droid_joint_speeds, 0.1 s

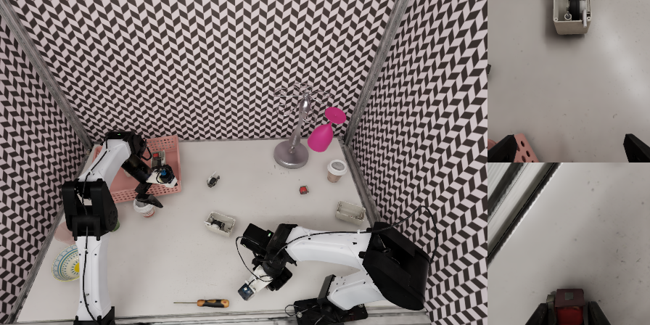R joints 52 75 35 -46 -9 -72, 99 -138 26, -9 14 -99, 83 55 0, 34. L joints -8 138 127 -92 34 117, 403 153 99, -27 -54 -80, -87 49 -3, 87. Camera -147 -36 874, 64 -9 -76, -14 -99 0

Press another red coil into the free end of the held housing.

[0.00, 0.00, 0.00, 0.00, 0.00, 0.00, 1.00, -0.01, -0.03, -0.05, 0.03, 0.00, -0.01, 0.06]
